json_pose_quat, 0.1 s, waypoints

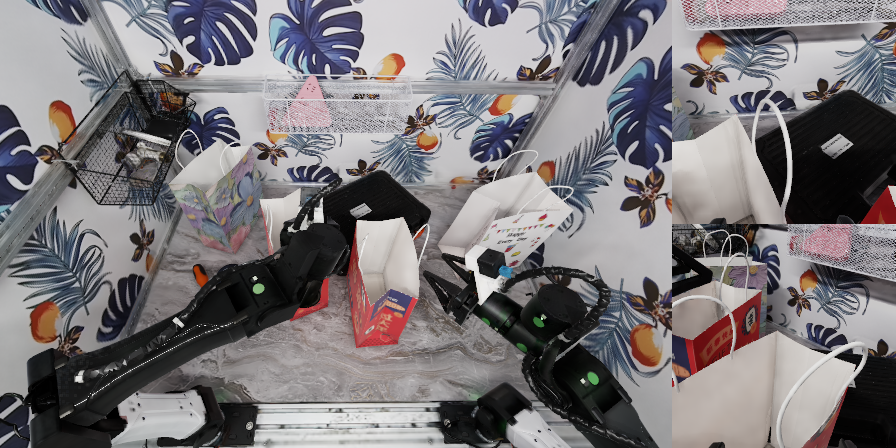R 212 -157 324, 76 64 -10, 65 -76 7, 50. L 307 73 342, 96 -6 -29, -7 -100 -1, 51. Camera -73 44 808, 63 -2 -78, -1 -100 2
{"right": {"position": [0.212, -0.157, 0.324], "rotation": [0.207, -0.688, -0.280, -0.637], "gripper": 0.050}, "left": {"position": [0.307, 0.073, 0.342], "rotation": [0.016, 0.802, -0.031, 0.596], "gripper": 0.051}}

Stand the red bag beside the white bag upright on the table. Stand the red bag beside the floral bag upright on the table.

{"right": {"position": [0.240, -0.133, 0.309], "rotation": [0.210, -0.689, -0.277, -0.636]}, "left": {"position": [0.342, 0.069, 0.307], "rotation": [0.010, 0.808, -0.044, 0.587], "gripper": 0.050}}
